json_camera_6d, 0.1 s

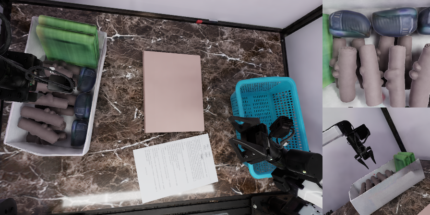R 188 58 493, -84 -47 -26, 21 -74 64, 66. L -308 -58 480, -5 7 100, -13 99 -7, 46. Camera 702, 22 -13 -97
{"right": {"position": [0.188, 0.058, 0.493], "rotation": [0.493, -0.486, -0.721, 0.211, -0.738, 0.641], "gripper": 0.066}, "left": {"position": [-0.308, -0.058, 0.480], "rotation": [0.991, 0.129, 0.041, -0.126, 0.989, -0.074], "gripper": 0.046}}

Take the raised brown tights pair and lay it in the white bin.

{"right": {"position": [0.188, 0.058, 0.493], "rotation": [0.493, -0.486, -0.721, 0.211, -0.738, 0.641], "gripper": 0.066}, "left": {"position": [-0.307, -0.058, 0.477], "rotation": [0.991, 0.130, 0.041, -0.127, 0.989, -0.070], "gripper": 0.045}}
